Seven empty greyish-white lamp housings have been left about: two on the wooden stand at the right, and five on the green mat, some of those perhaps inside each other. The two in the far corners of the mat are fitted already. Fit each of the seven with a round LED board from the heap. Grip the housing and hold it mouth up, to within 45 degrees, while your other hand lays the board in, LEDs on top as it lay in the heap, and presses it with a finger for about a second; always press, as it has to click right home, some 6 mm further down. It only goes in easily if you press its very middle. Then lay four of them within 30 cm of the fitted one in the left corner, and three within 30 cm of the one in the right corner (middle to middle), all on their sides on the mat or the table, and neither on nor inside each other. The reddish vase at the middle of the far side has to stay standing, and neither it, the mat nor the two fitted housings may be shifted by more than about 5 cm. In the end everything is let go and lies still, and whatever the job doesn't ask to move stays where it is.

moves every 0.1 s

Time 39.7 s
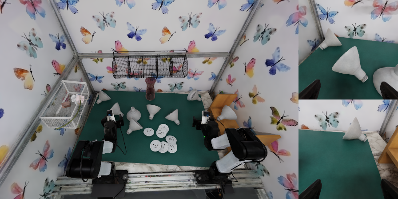C548 R597696382504528596600493498093 L438686378482520596598502518093

R493510496493498497500 L504506498496504501500
R486521491486497494500 L509512497492508502500
R472520488482493490500 L511514495490511503492
R465513487483490488500 L512511494490512504492
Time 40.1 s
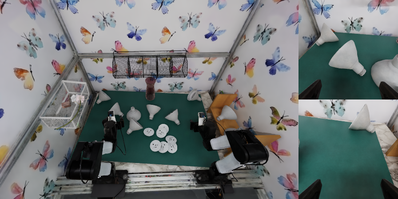C548 R590702379499540592599489506093 L439689377488527595599504512088

R475505492488493490500 L509506495493510503495
R476503492488493490500 L509505495493511503494
R473505490486492489500 L509504495493511503494
R474501492489492490500 L509502496495510503500
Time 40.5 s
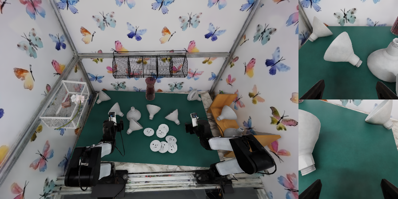C548 R580703375493552585596481519093 L442692374495535594600506502080

R472498490489492489500 L511500497495511503494
R471500487487491488500 L511500496494512503494
R475498489489492490500 L508497498495510503500
R474495487489492489500 L509496497495511503493
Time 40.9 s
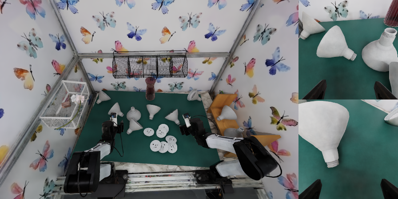C548 R569703372489562578591476533093 L444694372503541591599508493073

R473496484488491488500 L510498496494512503493
R476495486490492490500 L508498496495511503500
R476493485489492489500 L509498495495512503494
R475494482487491488500 L510498494495513503494
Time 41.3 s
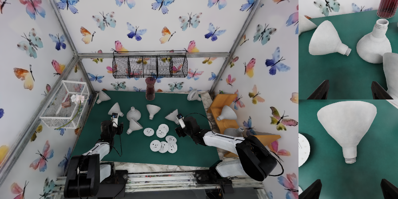C548 R559702367487571569584472545093 L446696370511548587598509483065

R478494484489492489500 L509496496496511502500
R476496481488491489500 L510495495496512502494
R478500477486491487500 L510496494495512502494
R480500479488493488500 L509495495496511502500
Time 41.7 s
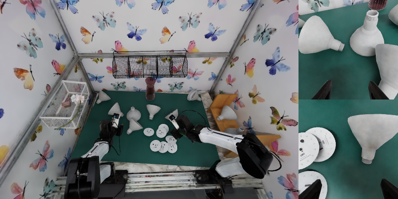C548 R549701362485579559575470559093 L448697368518554582596509473058

R478496479488492488500 L509495494496512502500
R478496476487492487500 L510496492495512502500
R481496480488494489500 L509495493496511502500
R480496478488493488500 L510495493496512502500
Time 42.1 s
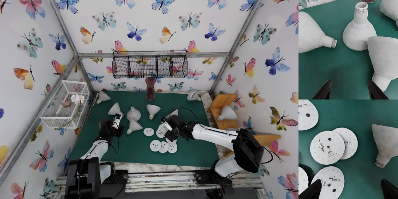C548 R540699356488587549564470570093 L450699365525560576593509463058

R480497474486492487500 L510495492495513502500
R482498477488493488500 L508495493496511501500
R479497474487492488500 L509495492496512501500
R480498471485491487500 L510498490495513501500
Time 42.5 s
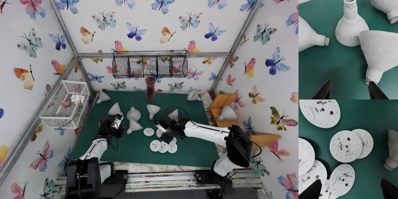C548 R531698350493592538553471580093 L452699363531564570589508454058

R483498475487493489500 L509497492496511501500
R481499472486491487500 L510497492495512501500
R482500470484490485500 L512499490493513501500
R486500475487492487500 L510499492494511501500
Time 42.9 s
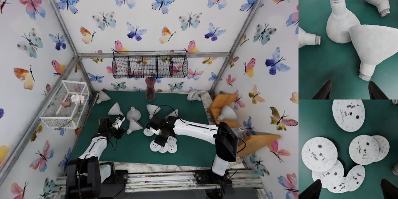C548 R521697344499596527542476588093 L454700361536569563584507446058

R486503474486491486500 L512500491494512501500
R488504472485489484500 L513501490493513501500
R491503478488491487500 L511499493494511500500
R490508479488490487500 L513498495495511500500
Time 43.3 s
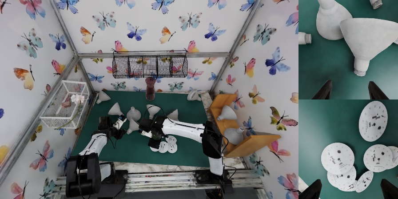C548 R513699338506598518531482593093 L456701359539574555579505439058

R495510482488491486500 L514498495495511500500
R492509487489492487500 L514498496496511499500
R494511488491493489500 L512497499497509499500
R500510489492494491500 L510497500499507499500
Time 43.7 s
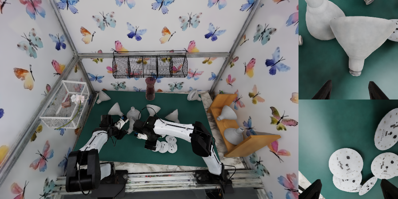C548 R509703336513599511524486596093 L458702358542576549574503433058

R502508491493495492500 L510496502499507499500
R501507494494496494500 L509495502500506499500
R501505494496497495500 L508494503500505498500
R505504494496497495500 L508496502500504498500
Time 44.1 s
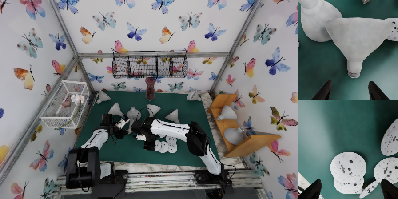C548 R507705336515598508521488597093 L459703358543577547572502431058

R508504493497498495500 L508499501499504498500
R509506493497498495500 L509501501499503498500
R510508493497499494500 L509502501500503498500
R510507493497499494500 L507499502501503498500
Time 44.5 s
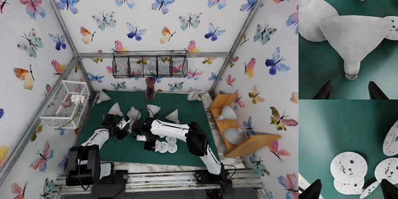C548 R508706335516598508521489597093 L461704358544578545571501429058

R508505494497499495500 L505498502
R508505494497499495500 L504498501
R508505494497499495500 L504498500
R508505494497499495500 L504498500
R508505494497499495500 L504498500
